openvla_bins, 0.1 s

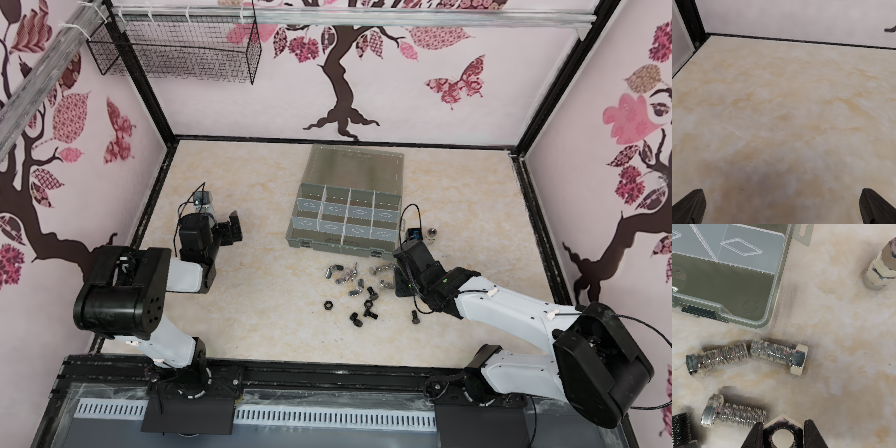R 176 122 909, -5 -4 100, 100 -8 5, 21. L -311 -18 977, -8 -55 83, 100 -8 4, 88. Camera 897, 0 -55 -83

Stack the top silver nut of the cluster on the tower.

139 111 133 132 127 129 46 128 128 128 128 128 128 255
